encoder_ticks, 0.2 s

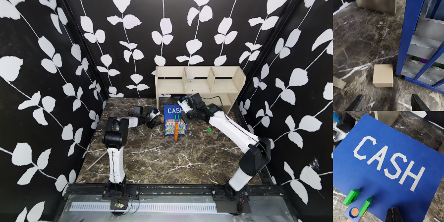R joints 35 98 93 -47 0 -1, 376 -51 221, 50 35 -79, 57 -82 0, 2. L joints -8 122 72 1 45 41, 469 121 42, 36 -77 -53, -91 -41 -2, 58. Camera -134 55 883, 64 0 -77, 1 -100 1
2444,3161,3101,1512,2043,2033,2,1952,3439,2869,2062,2564,2516,58

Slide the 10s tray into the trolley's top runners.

2444,3152,3091,1489,2041,2034,3,1962,3460,2901,2037,2600,2532,58
